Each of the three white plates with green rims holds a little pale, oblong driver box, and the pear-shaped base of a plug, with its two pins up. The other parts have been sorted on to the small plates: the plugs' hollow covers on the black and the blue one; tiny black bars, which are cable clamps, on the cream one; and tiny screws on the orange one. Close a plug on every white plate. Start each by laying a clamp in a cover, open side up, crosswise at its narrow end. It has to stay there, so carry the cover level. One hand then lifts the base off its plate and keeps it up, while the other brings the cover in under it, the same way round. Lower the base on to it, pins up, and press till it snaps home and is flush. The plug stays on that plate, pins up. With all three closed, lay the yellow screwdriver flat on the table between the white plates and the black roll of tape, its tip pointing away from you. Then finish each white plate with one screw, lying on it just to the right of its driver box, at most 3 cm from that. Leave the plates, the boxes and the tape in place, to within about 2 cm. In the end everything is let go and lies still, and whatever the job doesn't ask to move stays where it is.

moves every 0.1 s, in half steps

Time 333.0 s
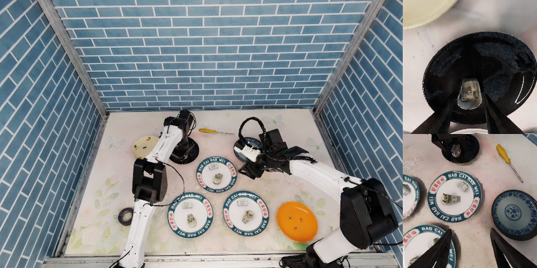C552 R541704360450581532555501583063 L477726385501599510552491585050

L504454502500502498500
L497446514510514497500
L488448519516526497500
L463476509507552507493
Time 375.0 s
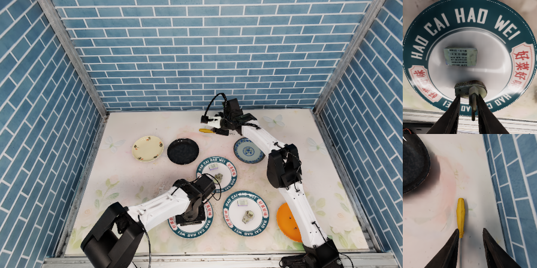C552 R511717424448571549512450586038 L488723310498600499599502514028

R486582501493498491500 L496436496
R486576497491498491500 L500420502
R489570493493498493500 L507424509506500494500
R488564495493498493500 L511434513509500493500
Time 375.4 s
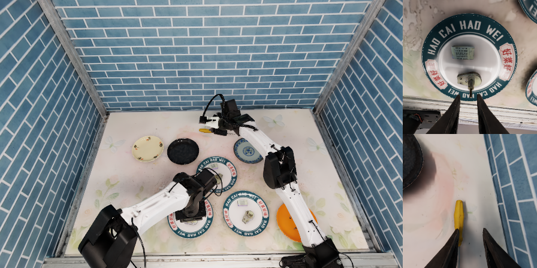C552 R510719426448570549512449585038 L489715311498600499599502514028

R493564491493498493500 L507456509507500493500
R495564492493498493500 L504470504504500494500
R497566486491498493500 L504478502504500496500
R497566486491498493500 L506478504506500494500
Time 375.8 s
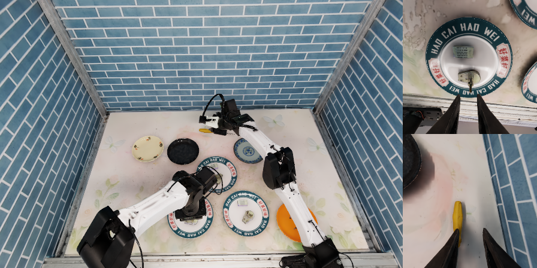C552 R509719426448570549512449585038 L489713311498600499599502514028

R497566486491498493500 L506478506506500494500
R497562488491498493500 L506478506506498494500
R499552490493500493500 L506480506506500494500
R500528494 L506486504
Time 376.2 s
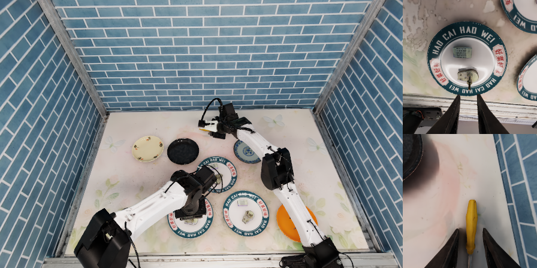C552 R508726425449572547511451587038 L489710312500600502599499514028

R504510496 L502494502
R504510496
R504510496
R504510496
R504508496
R504508496
R504508496
R504508496
R504508496
R502508496
R502508496
R502508496
R502508496
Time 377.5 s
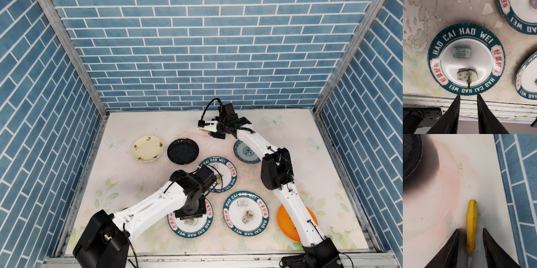C552 R508726425450572547511451587038 L489710312501600502599499514028

R502508496
R502508496
R502508500498500500487
R502508506500500500487
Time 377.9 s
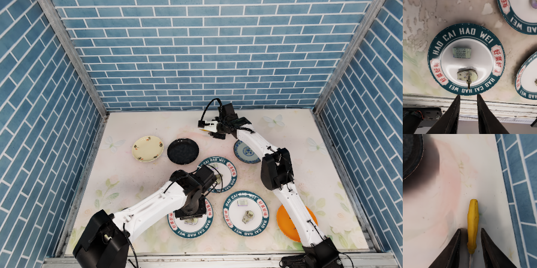C552 R509727424450573546511452587029 L489710312501600502599499514028

R500510506502500502493
R501512508
R502510506502500502500
R504508502498500498500
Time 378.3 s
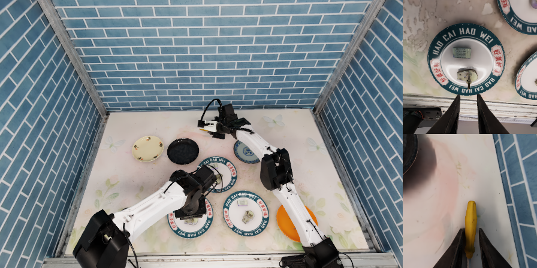C552 R508727426449572548511450586025 L489710312501600502599499514028

R506508500496500498483
R506510500496500498483
R504506500498500500491
R504506500498500500492
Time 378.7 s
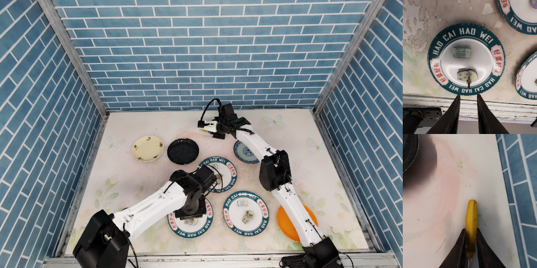C552 R508727425450573547510451587016 L489710312501600502599499514028

R504506500498500500492
R504504500
R504504500
R502504500
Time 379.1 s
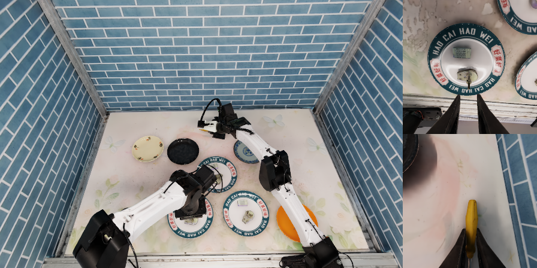C552 R508727425450573547510451587016 L489710312501600502599499514028

R500504500
R500504498
R500504498
R500504498
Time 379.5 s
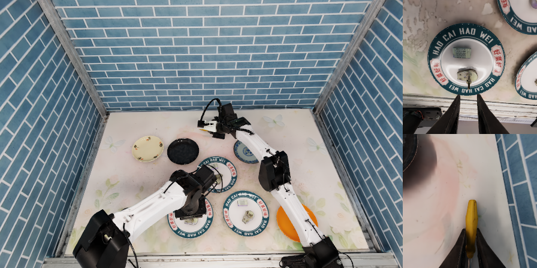C552 R508727426450573547510451587016 L489710312501600502599499514028

R500504498
R500504496
R500502496
hold
R500498498502500502490 L483496507504498502540
R500492496504500504490 L465492513508496503540
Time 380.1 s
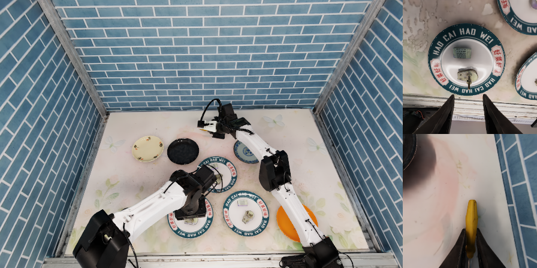C552 R508727426449572548510450586016 L489709312501600503599499514057

R505484488498500502490 L424486528518492503540
R507476483494500498490 L387484537524490504526
R510452477494500500490 L354490542530488506516
R515428469 L346496546532490507500
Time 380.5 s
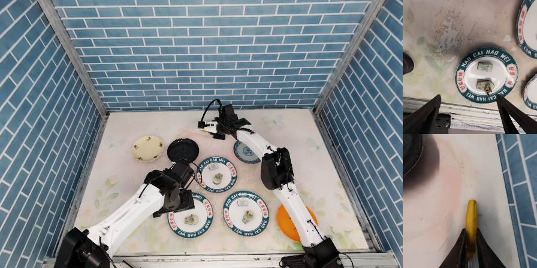C552 R508727425449572547510450586016 L474706317500599513597497523093

R514406453496496502490 L342504547533494509500
R508384446500492504490 L343504552533498511500
R481370432504480506490 L343504558535500511500
R454354428511468509490 L343500562535502513500
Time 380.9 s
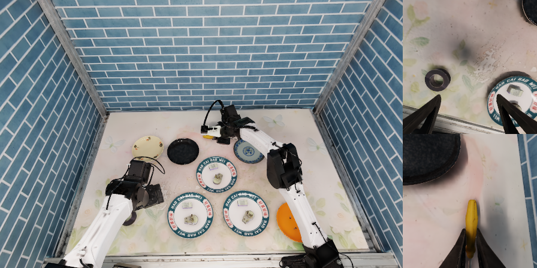C552 R513727413453581536505462592016 L447706323494596528594496534093

R418340421519452514490 L343500560535504515500
R387326411524440520490 L347498560537506515500
R371322403530432524490 L357500553533508515500
R371324403532430527490 L366504547527508514500
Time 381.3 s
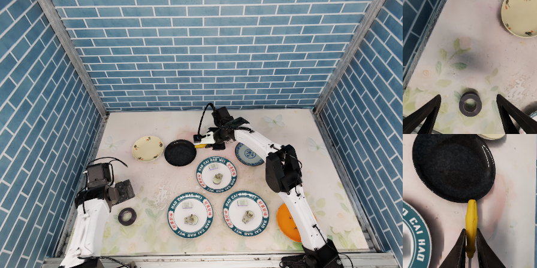C552 R504722397448583520483467593016 L418706329483590540590498543093

R382338400534432529490 L403514532515510511500
R392348397536434529490 L434518519507510509500
R403362388532436529490 L471508516508512505500
R407374380530436528490 L491504515506510502500
